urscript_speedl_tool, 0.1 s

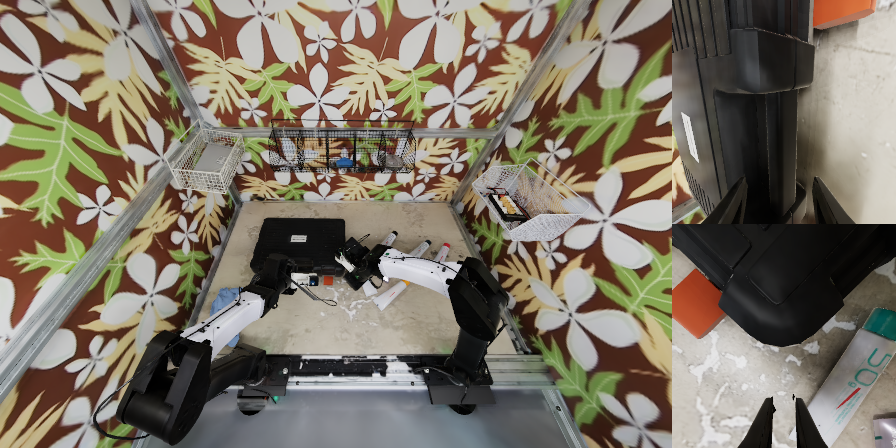R 68 741 325, -18 97 18, 72 0 70, 15. L -156 726 345, 18 75 64, -2 65 -76, 49. Camera 797, 0 78 63, 100 0 0

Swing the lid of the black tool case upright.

speedl(in_tool([0.033, 0.001, 0.050, 0.00, 0.00, 0.00]), a=5) # right
rq_move(215) # right
speedl(in_tool([-0.001, 0.026, 0.085, -0.04, -0.03, -0.01]), a=5) # left
rq_move(120) # left
